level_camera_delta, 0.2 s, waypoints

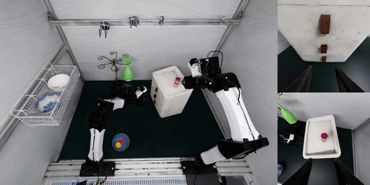R 284 501 504, -16 71 69, 98 0 22, 54. L 61 754 583, 91 32 27, 29 -2 -96, 55. Camera 879, 0 76 64, 100 0 0

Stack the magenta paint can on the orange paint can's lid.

R502497500500500500501 L500500500500500500501
